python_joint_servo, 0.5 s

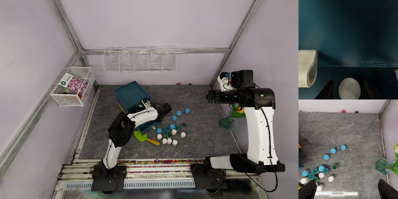R joints 2 78 115 -87 2 0, 287 -301 390, 64 0 -77, 0 -100 0, 89. L joints -49 117 91 -54 -56 -79, 380 82 131, 67 47 -57, 57 -82 -1, 47. Camera -126 70 891, 62 -2 -78, -2 -100 1
right.servo_j([0.032, 1.366, 2.002, -1.513, 0.036, -0.008])
right.gripper.move(0.089)
left.servo_j([-0.851, 2.051, 1.588, -0.948, -0.979, -1.380])
left.gripper.move(0.047)

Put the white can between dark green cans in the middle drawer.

left.servo_j([-0.978, 1.934, 1.704, -1.140, -0.859, -1.261])
left.gripper.move(0.043)
